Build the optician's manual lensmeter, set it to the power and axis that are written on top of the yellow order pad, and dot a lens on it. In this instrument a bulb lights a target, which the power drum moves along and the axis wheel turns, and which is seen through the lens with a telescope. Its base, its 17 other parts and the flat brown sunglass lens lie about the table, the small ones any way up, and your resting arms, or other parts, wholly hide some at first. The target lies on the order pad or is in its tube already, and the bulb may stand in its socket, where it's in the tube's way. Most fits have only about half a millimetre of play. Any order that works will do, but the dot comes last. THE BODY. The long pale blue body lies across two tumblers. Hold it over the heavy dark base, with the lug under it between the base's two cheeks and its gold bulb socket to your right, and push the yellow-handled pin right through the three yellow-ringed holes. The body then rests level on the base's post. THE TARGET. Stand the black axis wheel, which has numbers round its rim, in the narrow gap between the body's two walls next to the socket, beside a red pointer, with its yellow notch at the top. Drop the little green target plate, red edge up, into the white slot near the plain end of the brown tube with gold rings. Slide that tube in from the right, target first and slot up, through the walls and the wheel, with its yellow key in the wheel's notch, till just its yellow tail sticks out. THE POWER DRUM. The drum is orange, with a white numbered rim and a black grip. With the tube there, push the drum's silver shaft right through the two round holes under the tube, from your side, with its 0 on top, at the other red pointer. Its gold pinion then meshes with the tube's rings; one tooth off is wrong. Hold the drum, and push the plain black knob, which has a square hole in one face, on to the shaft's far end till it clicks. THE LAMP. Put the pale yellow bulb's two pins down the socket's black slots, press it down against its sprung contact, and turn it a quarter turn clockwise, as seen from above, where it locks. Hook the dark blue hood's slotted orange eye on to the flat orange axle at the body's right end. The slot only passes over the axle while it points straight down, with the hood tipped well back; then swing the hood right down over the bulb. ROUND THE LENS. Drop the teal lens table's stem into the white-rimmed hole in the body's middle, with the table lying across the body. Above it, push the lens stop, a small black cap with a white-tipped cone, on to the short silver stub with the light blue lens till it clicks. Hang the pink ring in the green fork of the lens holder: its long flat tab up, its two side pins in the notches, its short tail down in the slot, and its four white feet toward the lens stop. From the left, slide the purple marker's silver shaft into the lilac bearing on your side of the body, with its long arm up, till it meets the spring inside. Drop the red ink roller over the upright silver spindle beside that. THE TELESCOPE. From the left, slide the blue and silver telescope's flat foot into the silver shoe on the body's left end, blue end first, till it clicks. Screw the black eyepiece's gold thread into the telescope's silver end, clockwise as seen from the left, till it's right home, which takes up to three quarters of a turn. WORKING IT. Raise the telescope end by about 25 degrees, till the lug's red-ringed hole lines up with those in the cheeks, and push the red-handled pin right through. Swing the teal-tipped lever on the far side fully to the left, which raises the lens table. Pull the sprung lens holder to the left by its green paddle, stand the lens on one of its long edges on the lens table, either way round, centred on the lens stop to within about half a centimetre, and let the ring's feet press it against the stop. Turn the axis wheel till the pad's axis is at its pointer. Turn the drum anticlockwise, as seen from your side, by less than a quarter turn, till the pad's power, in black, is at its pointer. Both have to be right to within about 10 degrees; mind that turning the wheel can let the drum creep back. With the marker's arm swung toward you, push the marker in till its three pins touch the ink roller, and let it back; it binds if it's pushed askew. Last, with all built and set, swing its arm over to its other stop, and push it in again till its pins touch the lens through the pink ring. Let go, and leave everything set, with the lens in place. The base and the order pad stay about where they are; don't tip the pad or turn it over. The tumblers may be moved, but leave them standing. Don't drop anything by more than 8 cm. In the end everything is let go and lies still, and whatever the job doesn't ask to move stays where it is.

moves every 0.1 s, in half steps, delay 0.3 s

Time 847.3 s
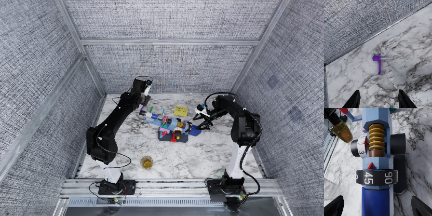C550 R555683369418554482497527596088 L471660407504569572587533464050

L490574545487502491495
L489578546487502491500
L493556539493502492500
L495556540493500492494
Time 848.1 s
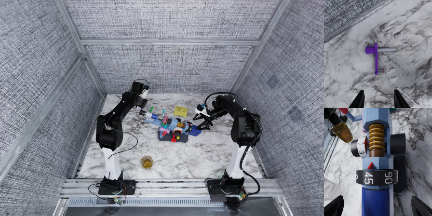C550 R555683369418554482497527596088 L466684416506582558589522459038

L496544529495500493495
L499538529495500493500
L499540524495500493500
L496538521494500495500
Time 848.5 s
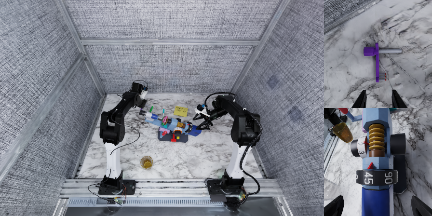C550 R555683369418554482497527596088 L463693421507584553590518459033

L496536516494500495500
L497532514494500495500
L498530512494500495500
L498530512494500495500
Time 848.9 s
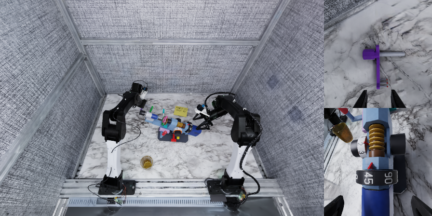C550 R555683369418554482497527596088 L463697424509585551590515459032

L496532512496500495500
L497528510496500495500
L498522508
L501518507
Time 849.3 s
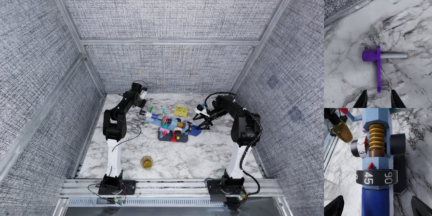C550 R555683369418554482497527596088 L462699425510586550590513459032

L501516507
L499516506
L499516506
L500514504
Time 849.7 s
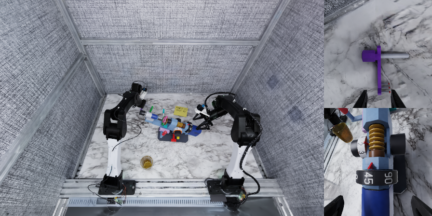C550 R555683369418554482497527596088 L462700426510587549590513459032

L501510503
hold
L501496503
L500496504
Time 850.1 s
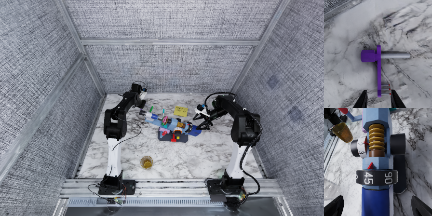C550 R555683369418554482497527596088 L462702426511587548590511459032

L500496504
L500496504
hold
hold
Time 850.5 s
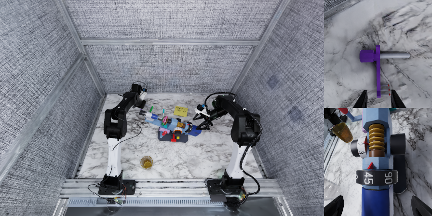C550 R555683369418554482497527596088 L462703426511587547590511459032

hold
L502520510
L502538517
L502542517
L502542514501500498495
L503528515504500497495
